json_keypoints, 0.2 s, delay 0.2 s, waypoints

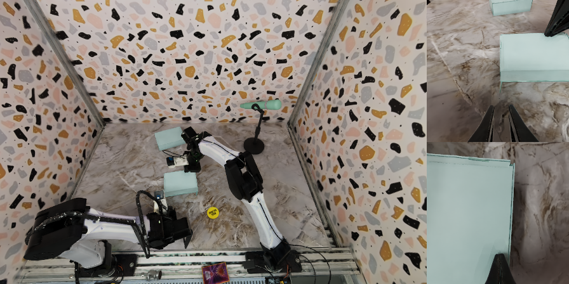R 376 38 56, -3 39 -92, 97 21 6, 0. L 195 119 68, 83 16 -53, 18 -98 -1, 15. Camera -142 -67 858, 66 -3 -75, -2 -100 1
{"right": {"points": [379.8, -8.6, 166.4, 366.7, 36.3, 55.4, 386.2, 40.5, 56.7]}, "left": {"points": [95.3, 99.6, 132.2, 198.3, 101.3, 68.1, 191.9, 136.1, 68.5]}}

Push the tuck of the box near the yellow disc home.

{"right": {"points": [377.1, -9.7, 163.4, 361.7, 33.6, 52.1, 381.2, 37.6, 52.8]}, "left": {"points": [134.9, 108.3, 108.8, 237.7, 106.8, 44.3, 232.0, 142.4, 44.5]}}
